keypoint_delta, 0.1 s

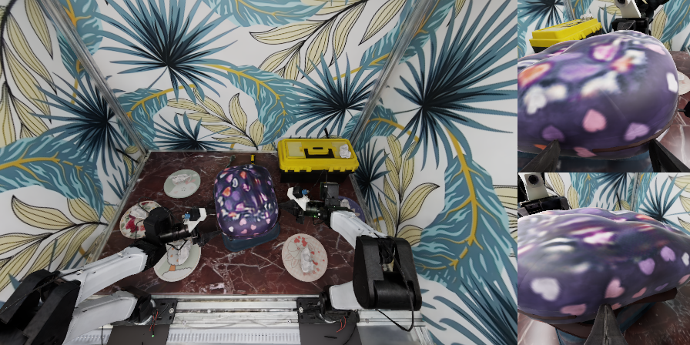R 96 654 356, -93 28 25, 27 1 96, 0. L -148 658 293, 89 23 39, 38 8 -92, 81. Camera 799, 1 78 62, 100 -1 0

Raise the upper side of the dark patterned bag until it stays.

R494478495498497493497498493 L503479499499492505500500496
